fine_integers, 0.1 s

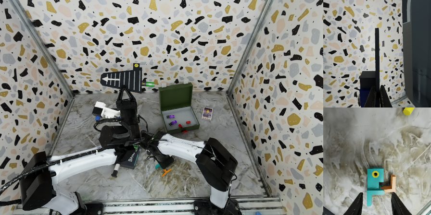R 207 -83 71, 13 -19 -97, -84 -55 0, 42. L 322 71 464, 91 20 37, -35 -13 93, 5. Camera -119 -55 884, 64 -2 -77, -3 -100 0
20726,-8333,7132,26570,-14321,3069,4231,32221,7132,46384,8844,10350,15904,480

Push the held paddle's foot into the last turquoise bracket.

20901,-8139,7121,26646,-14257,3086,4266,32219,7134,46386,8842,10351,15902,0
